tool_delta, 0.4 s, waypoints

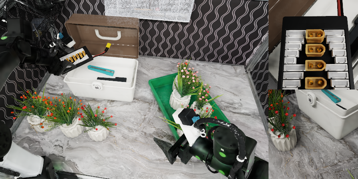R 104 477 223, -65 37 66, 71 0 70, 100. L -260 466 512, 50 67 56, 55 25 -80, 66. Camera 720, 0 79 62, 100 0 0

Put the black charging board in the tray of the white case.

R500500500500500500501 L538503534474496534459
